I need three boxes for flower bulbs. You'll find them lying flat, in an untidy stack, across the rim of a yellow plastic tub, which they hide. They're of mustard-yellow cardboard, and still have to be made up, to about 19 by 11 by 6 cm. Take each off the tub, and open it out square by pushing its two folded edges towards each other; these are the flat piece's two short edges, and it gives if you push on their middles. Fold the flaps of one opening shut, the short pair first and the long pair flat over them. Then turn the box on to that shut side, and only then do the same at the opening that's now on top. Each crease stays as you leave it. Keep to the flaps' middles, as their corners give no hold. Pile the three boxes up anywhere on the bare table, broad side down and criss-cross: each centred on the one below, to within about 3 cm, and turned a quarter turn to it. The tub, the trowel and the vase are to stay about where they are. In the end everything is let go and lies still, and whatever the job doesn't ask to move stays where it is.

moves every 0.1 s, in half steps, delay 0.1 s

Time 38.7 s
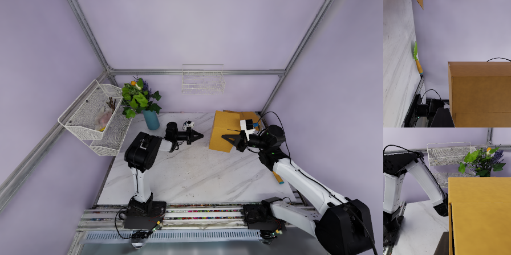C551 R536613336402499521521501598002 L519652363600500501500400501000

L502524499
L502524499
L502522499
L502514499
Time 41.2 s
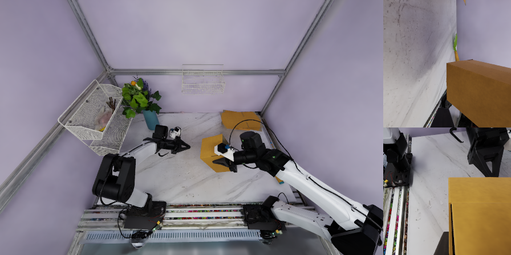C551 R526639314419558510512499599002 L498658346592538509539408495000

R499584457496500437499 L460522437498490542500
R500580459497502438499 L460520437500490541500
R500580459495502440499 L464520439498492542500
R500578459495504440499 L463522438498492542500
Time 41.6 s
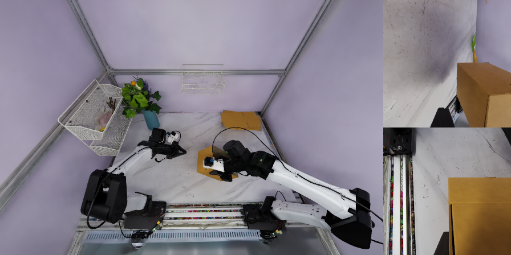C551 R523652305439579505507498600002 L493660338583554514555417494000

R500576459495504440499 L461522439497492541500
R500572459495504440499 L457524437497490541500
R502572458495504440499 L456524438498490542500
R503570456495504440499 L456524438498490542500
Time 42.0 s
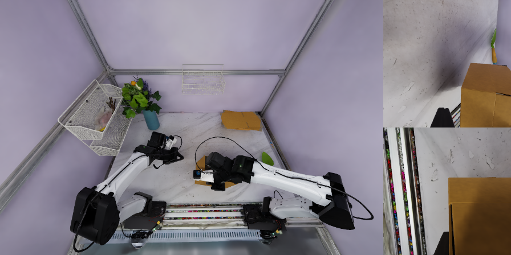C551 R520664297464593502503499600002 L489662330572567518569428494000

R504570453495502440499 L454522439498488542500
R505570452494502438499 L451522439497486544500
R512564467497504454499 L459520456493486533500
R520558484499504470499 L466516473493488523500
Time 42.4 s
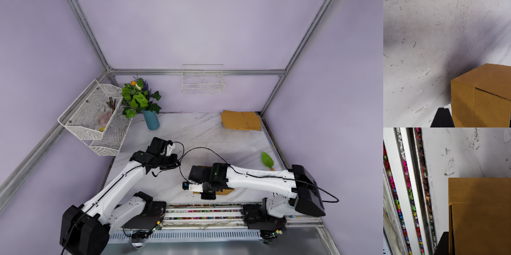C551 R516675289489599499502501600002 L485663322559578521580441492000

R529546495501504482499 L473516486491488515500
R524546498499502486499 L480510488492490509500
R520536497498502488529 L486508488493492508500
R517526499498502488529 L488506489494494505500
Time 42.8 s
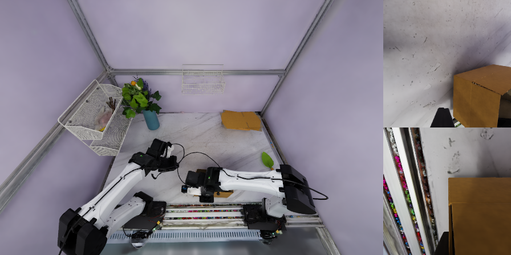C551 R517681288495600499503501600006 L483665321554581522584446495000

R519518498498500488520 L490502490495496504500
R519516498498500488500 L494500492
R520516497497500487500 L496498495
R520516497497500487500
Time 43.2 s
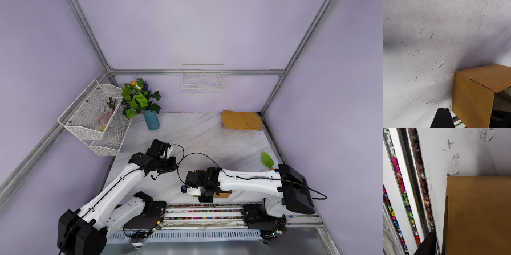C551 R516682288494600499504501600030 L481665319551583521585448498000

R520486497500500500500
R515450496504500512500
R510418497507500525500
R500394500510500538500
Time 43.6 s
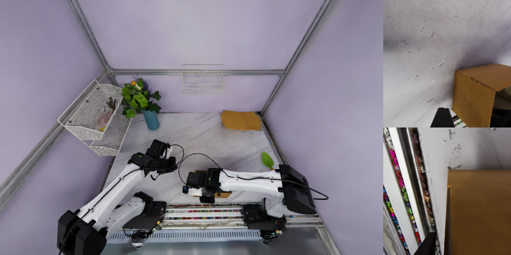C551 R518680288494600500504500600030 L481665319551583520585448498000

R500392500511500540500
R502414499509500534500 L502498503
R518448503500516523500 L507496497
R535478508490530513500 L515496490498502501500
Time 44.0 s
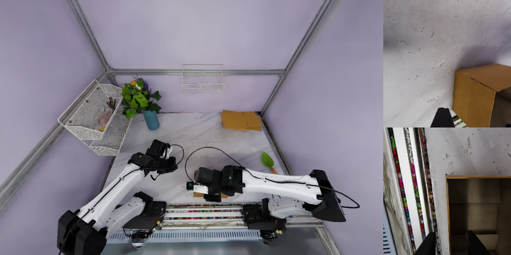C551 R519664288473596506505496600030 L481665319551583520585448498000

R544492511485542510495 L519496485497502502500
R544492513480550511495 L519496485495502504500
R543488509478550515494 L518494488495500504500
R542488508478552515500 L517492489495498504500
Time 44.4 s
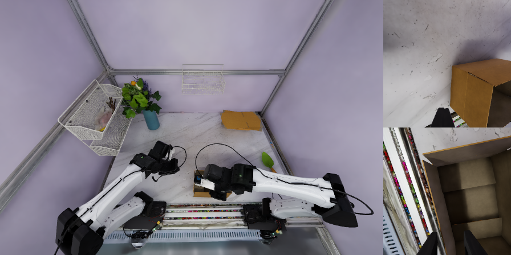C551 R526664291473596506525501597025 L484666316551584517586449497000

R543488506478552515495 L518490491495498504500
R541490506476552514500 L518488491495498504500
R542490508476552514495 L520490489495498504500
R542490508476550514500 L520490489494498505500
